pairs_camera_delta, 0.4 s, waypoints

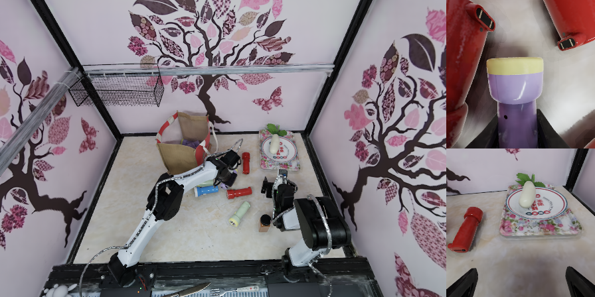R 247 149 946, 7 -51 86, 100 8 -4, 93. L 26 160 1036, 20 36 91, 86 39 -34, 35. Camera 913, -1 -64 -77

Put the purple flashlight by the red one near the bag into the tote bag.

R: position x=+0 y=+0 z=+0 | L: position x=-7 y=-43 z=-57 rotation rx=+1.9 ry=+3.8 rz=+8.4 grip=-35
